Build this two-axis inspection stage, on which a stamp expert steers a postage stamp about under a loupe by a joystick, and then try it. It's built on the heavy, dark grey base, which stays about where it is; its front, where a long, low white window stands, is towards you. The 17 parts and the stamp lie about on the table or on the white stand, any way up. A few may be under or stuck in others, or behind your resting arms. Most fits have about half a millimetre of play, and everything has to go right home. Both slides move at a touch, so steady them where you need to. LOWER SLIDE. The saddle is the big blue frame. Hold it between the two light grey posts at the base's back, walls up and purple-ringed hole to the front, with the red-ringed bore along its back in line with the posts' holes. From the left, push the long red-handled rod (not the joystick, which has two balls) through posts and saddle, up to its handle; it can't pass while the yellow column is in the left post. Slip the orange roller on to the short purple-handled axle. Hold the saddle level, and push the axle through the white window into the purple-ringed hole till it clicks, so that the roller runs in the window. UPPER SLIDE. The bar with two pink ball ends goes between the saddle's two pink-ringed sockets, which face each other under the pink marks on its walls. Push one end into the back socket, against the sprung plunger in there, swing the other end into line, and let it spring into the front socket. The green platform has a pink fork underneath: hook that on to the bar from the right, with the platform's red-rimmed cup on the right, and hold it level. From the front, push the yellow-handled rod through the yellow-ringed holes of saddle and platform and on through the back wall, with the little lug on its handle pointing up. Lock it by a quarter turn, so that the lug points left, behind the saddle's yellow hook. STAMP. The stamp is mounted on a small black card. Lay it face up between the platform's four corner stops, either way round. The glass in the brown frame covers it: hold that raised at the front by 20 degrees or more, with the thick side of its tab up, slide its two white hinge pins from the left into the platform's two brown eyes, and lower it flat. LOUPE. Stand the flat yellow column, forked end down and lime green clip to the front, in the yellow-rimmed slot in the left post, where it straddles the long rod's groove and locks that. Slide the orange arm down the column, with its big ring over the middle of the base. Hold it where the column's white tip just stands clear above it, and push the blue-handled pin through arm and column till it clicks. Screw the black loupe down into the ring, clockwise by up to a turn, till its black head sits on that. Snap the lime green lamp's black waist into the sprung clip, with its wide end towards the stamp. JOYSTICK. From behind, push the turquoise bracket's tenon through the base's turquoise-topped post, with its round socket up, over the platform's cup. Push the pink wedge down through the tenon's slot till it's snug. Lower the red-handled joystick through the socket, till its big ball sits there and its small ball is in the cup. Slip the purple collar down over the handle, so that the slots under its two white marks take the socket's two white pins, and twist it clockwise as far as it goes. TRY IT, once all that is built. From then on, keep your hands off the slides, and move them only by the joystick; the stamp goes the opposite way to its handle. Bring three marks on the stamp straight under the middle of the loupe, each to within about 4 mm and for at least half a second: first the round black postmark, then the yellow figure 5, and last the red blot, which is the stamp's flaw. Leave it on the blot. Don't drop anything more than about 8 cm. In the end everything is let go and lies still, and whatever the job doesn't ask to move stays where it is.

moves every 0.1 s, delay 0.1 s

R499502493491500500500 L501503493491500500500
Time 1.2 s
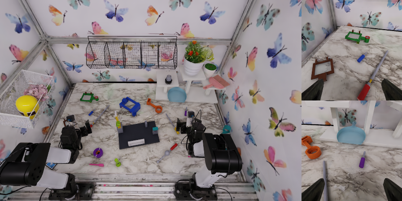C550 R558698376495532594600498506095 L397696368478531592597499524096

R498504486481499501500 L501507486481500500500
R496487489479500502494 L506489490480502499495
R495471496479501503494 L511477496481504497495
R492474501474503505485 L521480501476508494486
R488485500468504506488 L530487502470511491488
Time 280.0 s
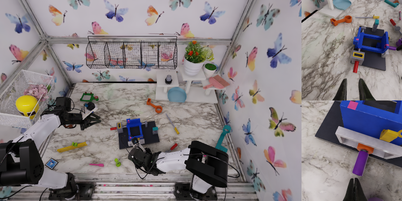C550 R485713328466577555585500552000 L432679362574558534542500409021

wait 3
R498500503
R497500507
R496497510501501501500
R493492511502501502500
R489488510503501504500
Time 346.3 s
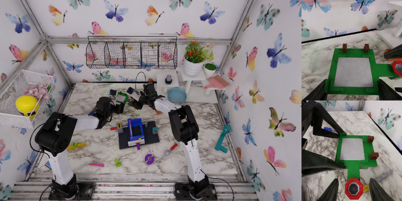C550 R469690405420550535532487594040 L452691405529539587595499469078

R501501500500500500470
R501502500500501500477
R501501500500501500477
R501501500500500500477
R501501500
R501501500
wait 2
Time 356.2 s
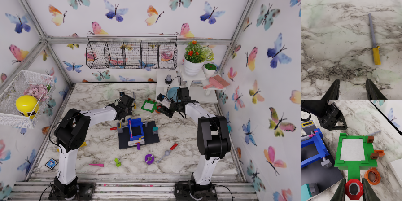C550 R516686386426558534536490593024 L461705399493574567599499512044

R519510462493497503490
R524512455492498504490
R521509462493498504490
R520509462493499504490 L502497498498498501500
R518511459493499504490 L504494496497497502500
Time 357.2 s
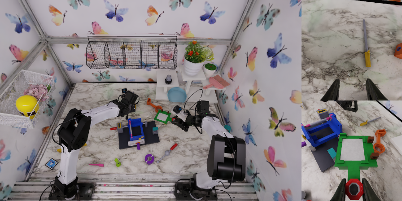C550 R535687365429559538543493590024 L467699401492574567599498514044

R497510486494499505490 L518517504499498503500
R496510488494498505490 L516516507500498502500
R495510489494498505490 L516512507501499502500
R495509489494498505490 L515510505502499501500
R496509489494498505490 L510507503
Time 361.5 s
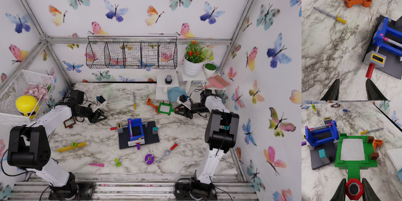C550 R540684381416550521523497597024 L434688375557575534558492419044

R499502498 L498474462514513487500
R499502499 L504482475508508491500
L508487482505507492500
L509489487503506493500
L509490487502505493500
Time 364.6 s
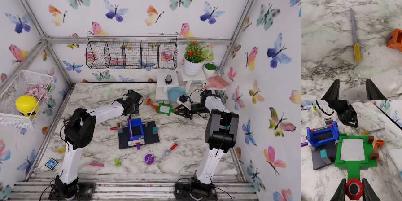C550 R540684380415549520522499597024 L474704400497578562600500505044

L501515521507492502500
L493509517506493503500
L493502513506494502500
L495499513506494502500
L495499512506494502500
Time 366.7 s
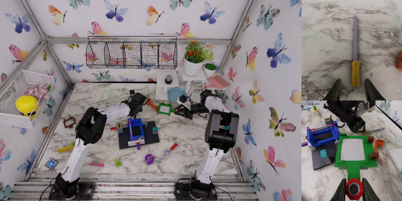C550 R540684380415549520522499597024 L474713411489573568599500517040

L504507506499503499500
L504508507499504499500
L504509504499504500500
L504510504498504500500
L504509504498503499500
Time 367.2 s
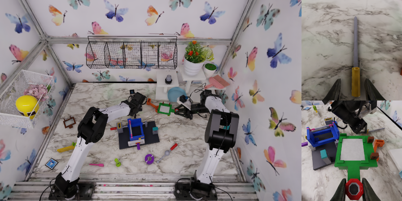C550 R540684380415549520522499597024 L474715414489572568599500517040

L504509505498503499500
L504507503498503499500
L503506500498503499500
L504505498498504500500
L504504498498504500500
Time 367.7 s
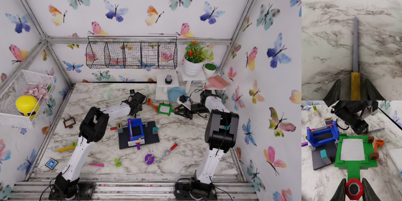C550 R540684380415549520522499597024 L474716416489572568599499517040

L504504498498504500500
L504504498498503499500
L504504498499503499500
L503504498
L501504498
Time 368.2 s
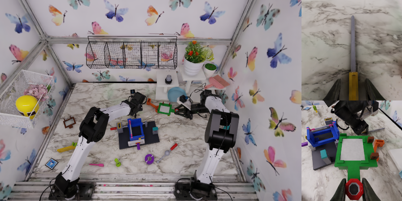C550 R540684380415549520522499597024 L475716416491572568599499514040

L499504497
L498504497
L499501498
hold
hold
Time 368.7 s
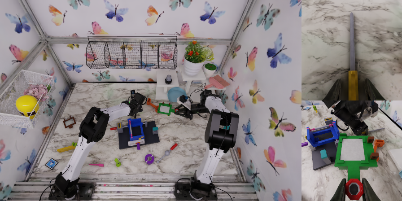C550 R540684380415549520522499597024 L475718415492573568599499513040

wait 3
L500498500
L500498500
hold
L500497501
L500497501
L501497501
L500497501
L500497501
L500497501
L501497501500499500460
L500497501500499500460
L500498501500500500483
L501497501500500500487
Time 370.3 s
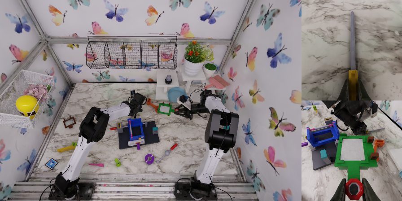C550 R540684380415549520522499597024 L475718415491573567599499513014

L500497501500500500487
L501498501500500500487
L501498501
L501498502
L501498502
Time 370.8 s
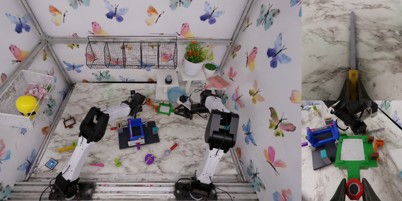C550 R540684380415549520522499597024 L475718415491574567599500513014

L501498502
hold
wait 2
L499494495498499502490
L496489488494499504490
L502475479493497503490
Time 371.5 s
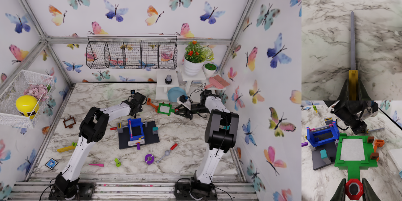C550 R540684380415549520522499597024 L475717415491574566599501513014

L506464473492495501490
L517447462493494500490
L528431454495495499490
L532423446497495499490
L529424442498495499490
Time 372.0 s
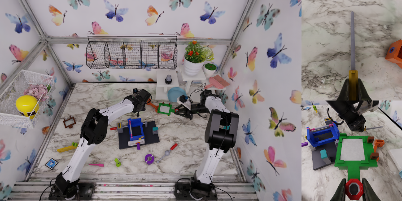C550 R540684380415549520522499597024 L482706406488580559599502517014

L521438436498493500490
L515453432497492501490
L513469426497491502490
L514477424498492502490
L512483421500492502490
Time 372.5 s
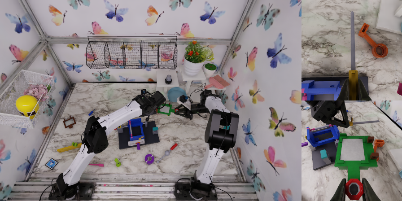C550 R540684380415549520522499597024 L496687385491581558598498519014

L509487420501492503490
L500491419502492504490
L495493420504492505490
L488492421505492505490
L485488422507492505490
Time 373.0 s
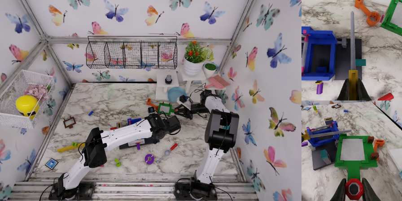C550 R540684380415549520522499597024 L507686353490582556598497522014

L485491424510493502490
L484496426511494500490
R487500497500497500490 L481509430511496499490
R474501494500493500490 L480520434511497498490
R454501488500487500490 L478524452510500500490
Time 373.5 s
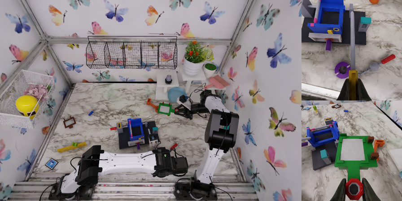C550 R540684380415549520522499597024 L508689319490578561597495523014

R440501483500482500490 L480524468508502501490
R434502477499480500490 L477517492507501504490
R435502473499480500490 L475510509506500507490
R441502472500481500490 L479500513506500507490
R444501471501481500490 L482493511505500506490
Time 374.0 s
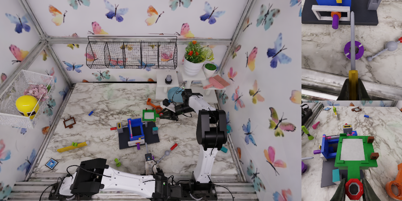C550 R514685372413549497496499600024 L503703304490575565598496519014

R462508479500487500490 L485490509505500505490
R478515487500492500490 L484490507505501506490
R492513496500497500490 L484489507505501506490
R499509500 L483490507505501506490
R500503502 L485490505504500506490
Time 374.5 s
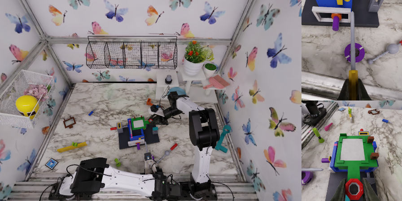C550 R501689364415549483481502598024 L502703305490574567598495520014

L488492504502500505490
L492496503501500504490
L495499501
L497500500
L498501499
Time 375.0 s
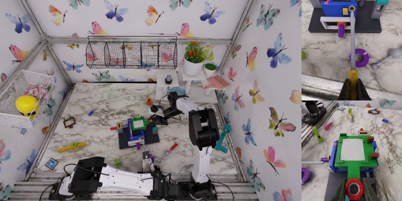C550 R501689364415549483481501598024 L499701306487572569598498519014

hold
hold
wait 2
R500505503502500501490
R501511506503500502490
R501511505503500502490
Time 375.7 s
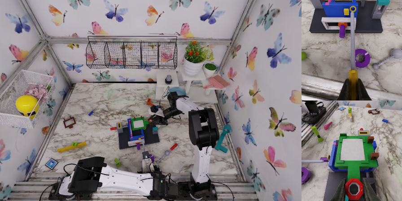C550 R501690365415549483480499598024 L499701306487571569598499519014

R501513504
R501512502502500501490
R501511502
R501511499500500501490
R500510497498500501490
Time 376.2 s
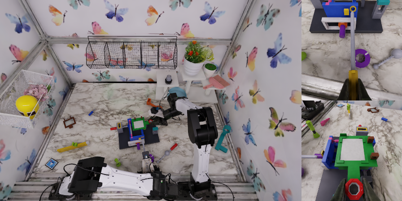C550 R501694367414549484480496598024 L499701306487571569598499519014

R500510494497500501490
R500509493496500501490
R500507493496500501490
R500505495497500501490
R499502496
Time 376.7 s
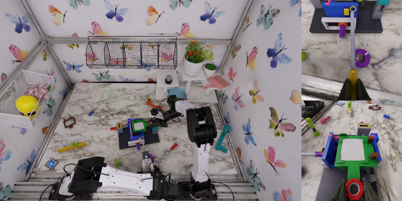C550 R501697366415549483480498598024 L499701306487571569598499519014

R499501496
R499501496
R499501496
R499500497
R499499498
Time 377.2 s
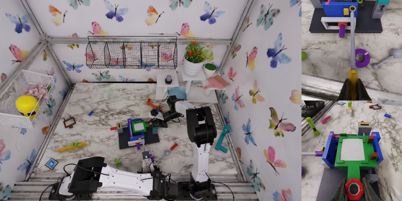C550 R501698365415549483480499598024 L499701306487572569598499519014

hold
hold
hold
hold
hold
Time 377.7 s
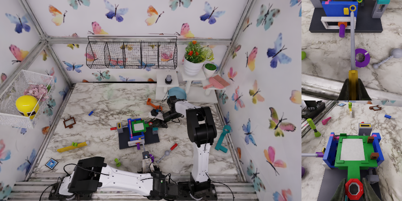C550 R501698365414548482480499598024 L499701306487572568598499519014

hold
R499500500
R498500500
R496501499499501499490
R496501499
R493500499
R491498499
R491497499
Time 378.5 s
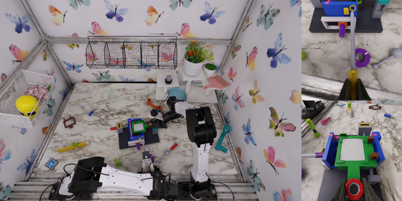C550 R500699365414548483481501598024 L499701306487572568598499519014

R491497498
R490496499
R491495499
R492494499
R495494500
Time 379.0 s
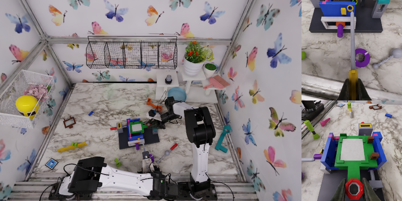C550 R498699364414548482481502598024 L499701306487572568598499519014

R497494500
R497494500
R497494500
R497494500
R498494500503500499490
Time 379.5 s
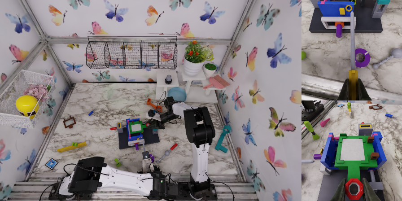C550 R497700364414548482481503598024 L499701306487572568598499519014

R500495500
R501496501
R501499502
R502502502
R502502502
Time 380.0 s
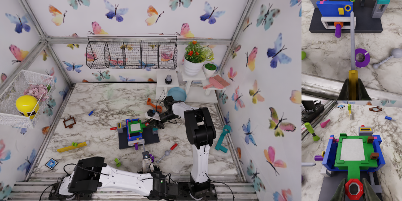C550 R496698364414548483481500598024 L499701306487572568598499519014

R501502502
R501501501
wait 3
R504500501
R507500502
R508500501
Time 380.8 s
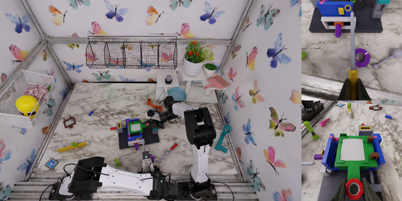C550 R497698364415549483481500598024 L499701306487572568598499519014

R507500501
R505499501
R503499501
R502499501
R502499502
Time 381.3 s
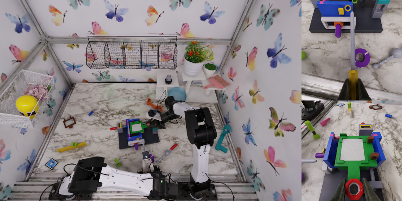C550 R498698364415549483481501598024 L499701306487572568598499519014

R502499502
R501499502
hold
hold
hold
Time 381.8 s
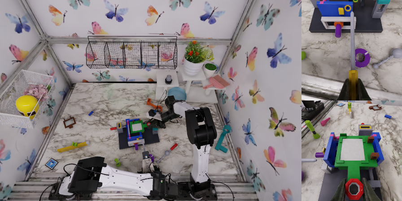C550 R498698364415549483481500598024 L499701306487572568598499519014

hold
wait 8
R497501499
R495501498
R495500498
R496500499
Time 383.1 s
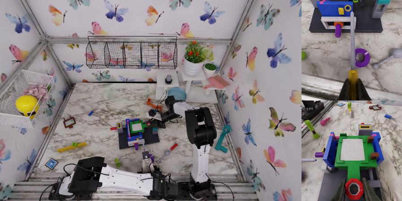C550 R498698364415549483481499598024 L499701306487572568598499519014

R497500498
R497500497
R497500497
R497500497
R497501497
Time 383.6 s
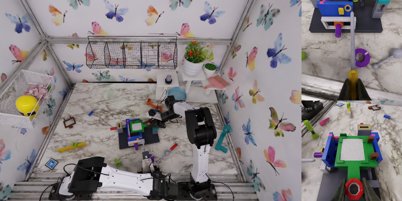C550 R498698365414549484481499598024 L499701306487572568598499519014

R498501497
R498501496
R499500497
hold
hold
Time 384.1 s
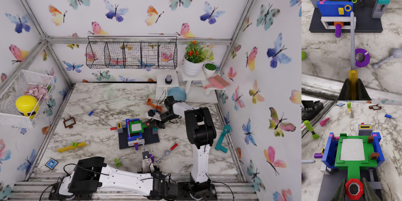C550 R497698364415549483481500598024 L499701306487572568598499519014

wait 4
R501498500
R501497500500499501490
R501497500
R501497501
R501497502
R500497503
R500498503
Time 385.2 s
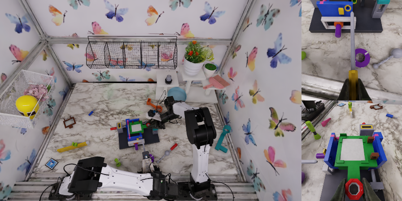C550 R498698363415549482480502598024 L499701306487572568598499519014

R500499502
hold
hold
hold
hold
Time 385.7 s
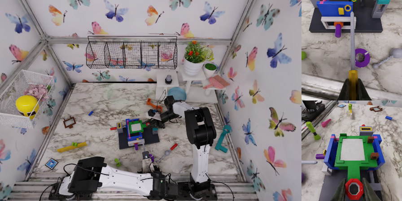C550 R497697364414548482480500598024 L499701306487572568598499519014

R500502500
R500502500
R500502500
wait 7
R501501501
R501502502
R501502502
R501501502
R501499502
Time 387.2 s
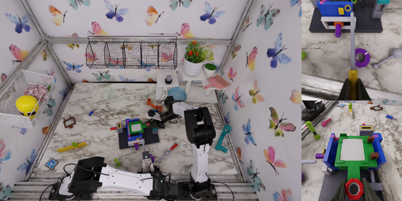C550 R497698364414548482480501598024 L499701306487572568598499519014

R501499502
R501499502
hold
hold
hold
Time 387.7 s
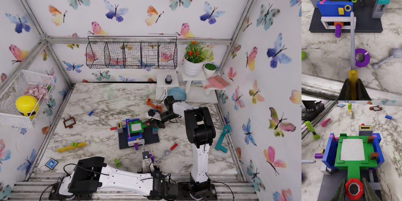C550 R497698364414548482480500598024 L499701306487572568598499519014

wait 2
R498501498
R496501497500501500490
R495501497
R495501496
R494500495
R491499494
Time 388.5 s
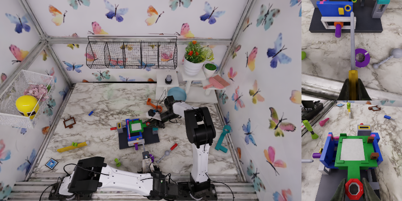C550 R497699365414548484481499598024 L499701306487572568598499519014

R489498493
R487497493
R490497494
R493497494
R495497494
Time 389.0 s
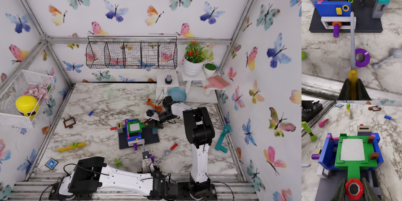C550 R495699365414548483481500598024 L499701306487572568598499519014

R496496494
R496496494
R496496494
R496495495
R497494497
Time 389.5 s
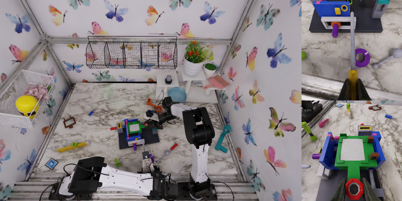C550 R494700364414548483481501598024 L499701306487572568598499519014

R499494500
R500497501
hold
R502502501
R502502501
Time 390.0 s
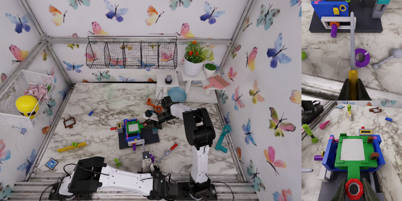C550 R493698363414548483481500598024 L499701306487572568598499519014

R502502501
R501502501
R501502501
R501502501
R501502501
hold
R504501501
R506500502
R508500502
R509500503
R506499503
R503499503
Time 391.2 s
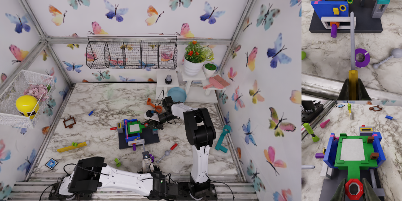C550 R495698363414549483481501598024 L499701306487572568598499519014

R501499503
R501499503
R501498503
R500499503
R500500502
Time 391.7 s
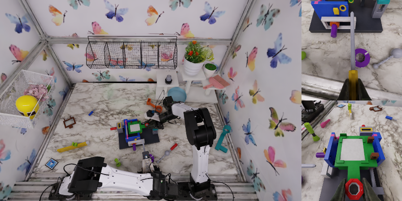C550 R496698363414549483481500598024 L499701306487572568598499519014

hold
R500502500
R500502500
R500502500
R500502500
R500502500
R500502500
hold
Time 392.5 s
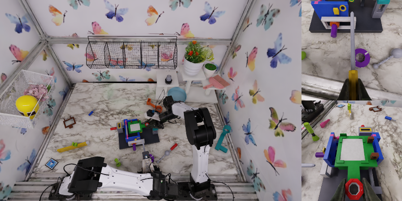C550 R496698364414549483481500598024 L499701306487572568598499519014

hold
R497500499
R494500498
R495500498
R496500499
R496500498
